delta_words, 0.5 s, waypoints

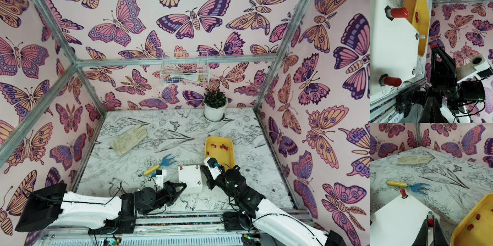R 72 720 334, -67 30 68, 72 0 70, 8. L -16 705 246, 84 22 49, 19 -97 11, 0. Camera 874, -1 76 65, 100 2 0

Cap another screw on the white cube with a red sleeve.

R left 14 up 9 away 12 tipaway 0 close 3 L tipaway 0
